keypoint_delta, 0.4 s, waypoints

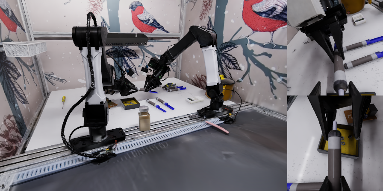R 15 303 871, -64 65 -42, -53 2 85, 18. L -55 286 839, 80 32 50, 38 36 -85, 40. Camera 390, 0 37 93, 100 0 0

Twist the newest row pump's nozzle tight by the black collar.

R553498535494511527514510497 L494497494505498493500501503
